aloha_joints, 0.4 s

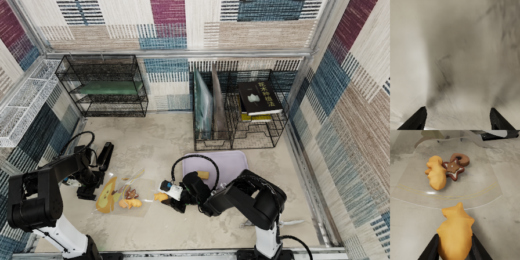R joints 50 106 36 38 -24 -15, 225 61 48, 19 85 -49, 98 -22 -1, 33. L joints 12 99 55 -46 -2 -70, 275 368 21, 0 3 -100, 99 -13 -1, 70. Camera -123 -68 909, 63 0 -77, -2 -100 -2
[0.215, 1.723, 0.965, -0.794, -0.028, -1.228, 0.75, 0.869, 1.849, 0.627, 0.659, -0.421, -0.261, 0.36]

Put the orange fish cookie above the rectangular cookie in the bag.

[0.215, 1.723, 0.965, -0.794, -0.028, -1.228, 0.76, 0.924, 2.074, 0.817, 0.685, -0.338, -0.314, 0.00]
